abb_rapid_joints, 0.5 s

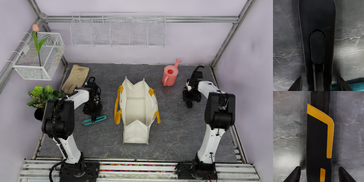R joints -4 121 85 -43 -1 -6, 433 -333 17, 19 0 -98, 2 -100 1, 57. L joints -6 107 65 -48 -1 2, 315 274 13, -2 1 -100, -12 -99 -1, 51. Camera -106 6 921, 55 1 -83, 2 -100 0
T_ROB_R: MoveAbsJ [-4.1,120.6,84.7,-43.3,-1.4,-6.0], vmax, fine, tool0;
T_ROB_R: g_MoveTo 57.3;
T_ROB_L: MoveAbsJ [-5.7,107.0,65.2,-48.4,-0.7,1.8], vmax, fine, tool0;
T_ROB_L: g_MoveTo 51.2;

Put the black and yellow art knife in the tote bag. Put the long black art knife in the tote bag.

T_ROB_R: MoveAbsJ [-4.1,120.8,84.4,-43.1,-1.4,-5.5], vmax, fine, tool0;
T_ROB_R: g_MoveTo 0.0;
T_ROB_L: MoveAbsJ [-5.6,107.2,63.6,-46.8,-0.6,0.5], vmax, fine, tool0;
T_ROB_L: g_MoveTo 0.0;
